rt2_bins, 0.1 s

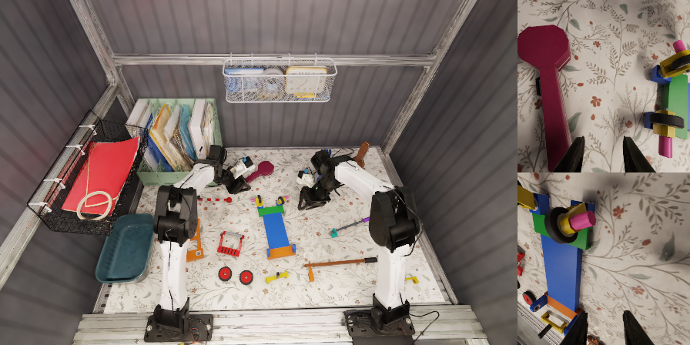R 376 -118 78, -10 43 -90, 29 -85 -44, 31. L 491 107 69, 21 -67 -72, -91 -40 10, 33. Camera -107 67 894, 63 -1 -78, -2 -100 0

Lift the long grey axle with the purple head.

0 126 125 128 125 123 140 167 128 128 128 128 128 128 160
